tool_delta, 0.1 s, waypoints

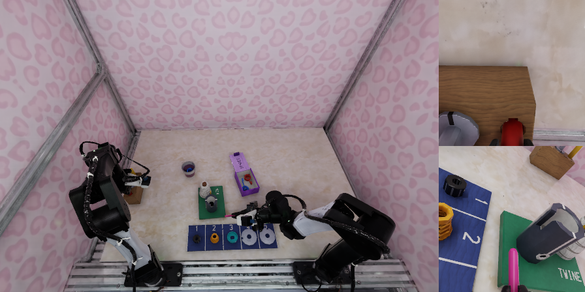R 56 802 306, -92 36 14, -7 -51 86, 6. L -396 781 408, -1 100 0, 5 0 -100, 18. Camera 884, -1 77 64, 100 1 0

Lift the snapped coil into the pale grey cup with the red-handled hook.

R500501500501500500494 L501500496502500500515
